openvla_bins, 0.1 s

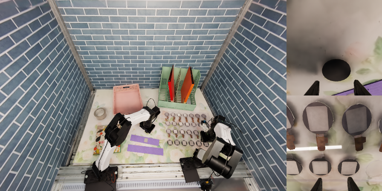R 442 323 837, 3 64 77, 100 -2 -1, 35. L 28 272 911, -2 68 73, 79 47 -41, 48. Camera 891, 1 -66 -75

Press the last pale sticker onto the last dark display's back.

116 127 129 128 128 129 100 117 133 124 126 131 120 121
